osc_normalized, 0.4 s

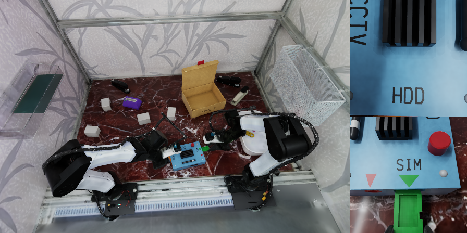R 180 -151 30, -12 69 -71, 99 16 -1, 24. L 131 62 29, 10 -48 -87, -98 -19 -1, 22. Camera -199 32 872, 57 -2 -82, -6 -100 -2

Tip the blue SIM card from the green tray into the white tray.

[-0.003, 0.003, -0.003, 0.006, 0.004, 0.009, 0.58, 0.000, 0.000, 0.000, 0.000, 0.000, 0.000, 1.00]
